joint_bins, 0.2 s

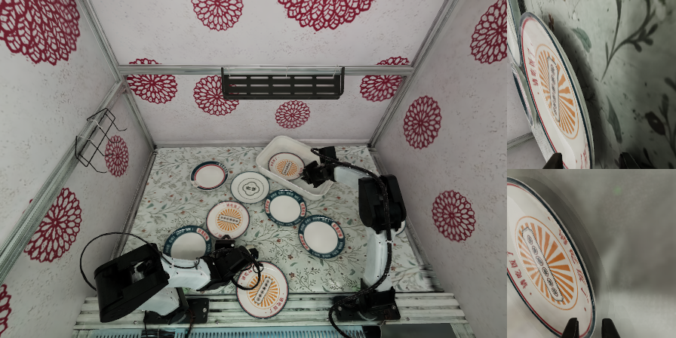R joints 7 126 87 -18 -20 69, 520 -174 43, 49 41 -77, -63 -44 -64, 13. L joints -60 80 15 6 -46 43, 219 157 27, 81 2 -58, -58 3 -81, 37. Camera -132 63 881, 64 -1 -77, -1 -100 0

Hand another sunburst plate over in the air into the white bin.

130 109 137 103 120 120 62 141 137 130 145 136 143 103
